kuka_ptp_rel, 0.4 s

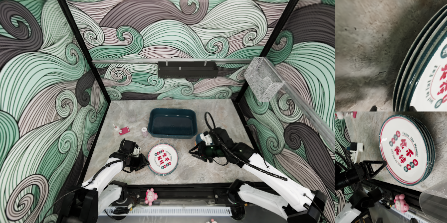R joints 39 57 50 -42 -26 65, 164 -75 208, 20 72 -67, -19 -64 -74, 27. L joints -11 60 23 -36 27 -34, 165 187 37, 15 -52 -84, 26 -80 54, 32. Camera -125 53 884, 65 0 -76, 0 -100 0

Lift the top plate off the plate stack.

R: GRIP(25.5)
L: PTP_REL {A1 -0.14, A2 -0.41, A3 0.44, A4 -0.63, A5 -0.10, A6 -0.12}
L: GRIP(24.1)
